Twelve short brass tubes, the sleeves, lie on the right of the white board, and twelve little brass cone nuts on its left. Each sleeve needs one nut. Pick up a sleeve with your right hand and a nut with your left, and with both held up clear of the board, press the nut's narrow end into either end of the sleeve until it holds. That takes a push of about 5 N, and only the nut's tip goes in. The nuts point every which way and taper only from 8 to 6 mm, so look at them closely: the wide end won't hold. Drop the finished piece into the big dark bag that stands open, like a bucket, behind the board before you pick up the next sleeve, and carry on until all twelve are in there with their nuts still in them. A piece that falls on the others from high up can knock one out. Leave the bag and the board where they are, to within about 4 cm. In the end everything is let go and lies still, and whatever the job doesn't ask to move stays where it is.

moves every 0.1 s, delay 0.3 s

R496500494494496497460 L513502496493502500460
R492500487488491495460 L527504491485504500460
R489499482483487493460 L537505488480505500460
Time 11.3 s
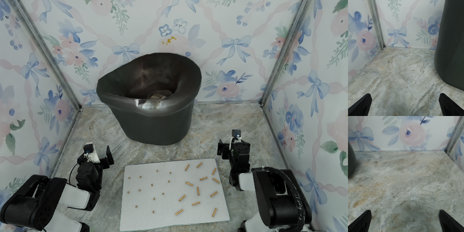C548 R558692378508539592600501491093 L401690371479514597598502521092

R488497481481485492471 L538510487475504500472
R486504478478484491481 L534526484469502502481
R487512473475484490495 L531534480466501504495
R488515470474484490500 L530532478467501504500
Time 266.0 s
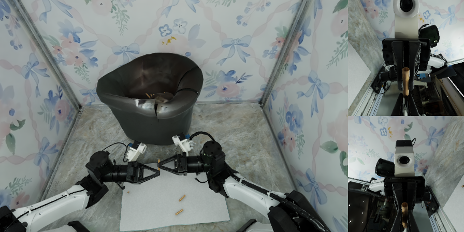C548 R481655333400503498502597525006 L479658323600501499501404472005

R500498501
hold
hold
hold
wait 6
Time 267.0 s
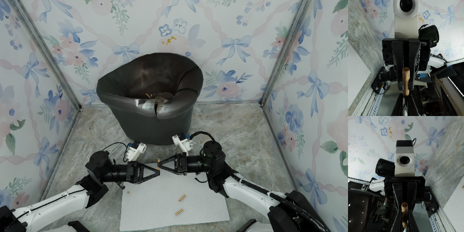C548 R480655333400502498502597526006 L479658323600501499500404472005

hold
L500501499499500500521
L500501499499500500521
L500501500499500500512
R500504498
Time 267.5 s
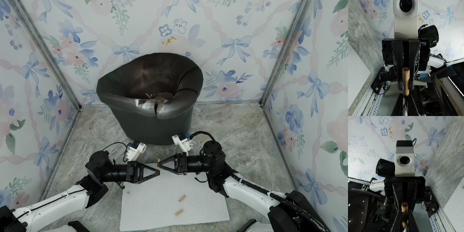C548 R480655333400502498502596526006 L479658323600500498500404471009

R500505498
R500505498
R512497501503501494494 L488505502503503505500
R524489505508503488494 L476509504507506511500
R523487505508503489494 L477507503507506510500
R519483508510503486494 L480509498511511513500
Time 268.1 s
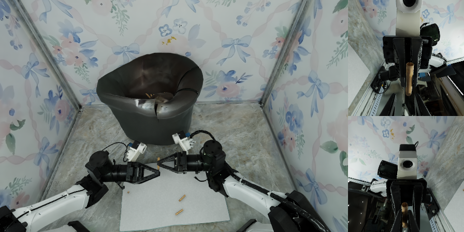C548 R480653334400502499502596528006 L479658323600501497500404472025

R514493511507503481494 L482520495511515516500
R512492518507505477494 L483527498512516519500
R512488521509507476494 L482534498511516521500
R509493523509508475494 L484540492510518522500
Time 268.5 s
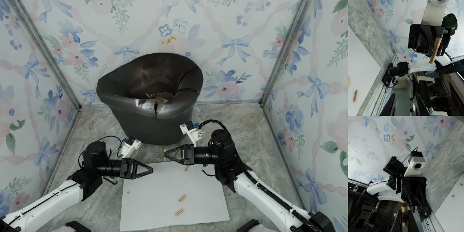C548 R487642337401509506511590541006 L473659327599512494509408463025

R508498525508509474494 L484539491511518522500
R506498526508509474494 L485537493512517522500
R505495527508509474494 L485535495513516522500
R505503518504507480494 L488525494509512516500
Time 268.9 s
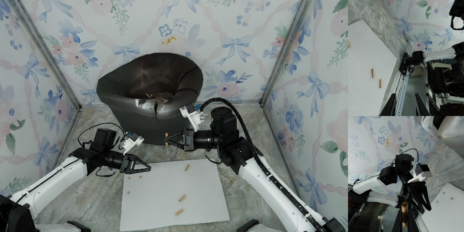C548 R489628343404523517529578555007 L469667331593532484521416450025

R503504518505506480494 L488524497509512517500
R502502520505507480494 L488525499510513518500
R499501519504505484494 L491519500508511515500
R499498522506506484494 L490522500508512516500
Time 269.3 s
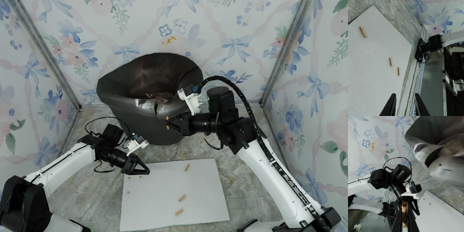C548 R491619351412537531548563561007 L466676332583551479528428437025

R500499525507508482494 L488523501508512517500
R499500523506506485494 L490519501507511515500
R498501528507507485494 L488521502507511516500
R498504532507509484494 L486522502508512517500
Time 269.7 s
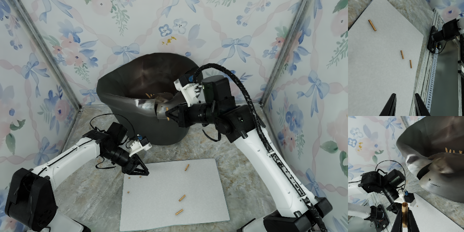C548 R490613358420545541560549563007 L464682335573564477531439427025

R496503530506507486494 L487519501506510515500
R494507534507508487494 L486519502506510516500
R495512538507509487494 L484519502506511516500
R492511539508509488494 L485518503506511516500
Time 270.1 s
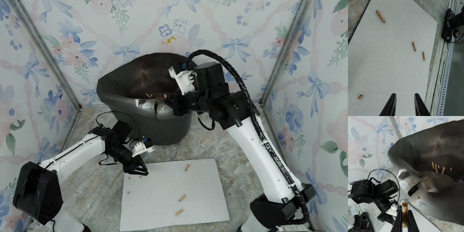C548 R489606366429547552569534564007 L462687338561576478531451419025

R489516543508508490494 L483519503507511516500
R488520544507508492494 L482519503507511517500
R487520545508508493494 L482518504507511517500
R483521545507507495494 L482519505507511517500
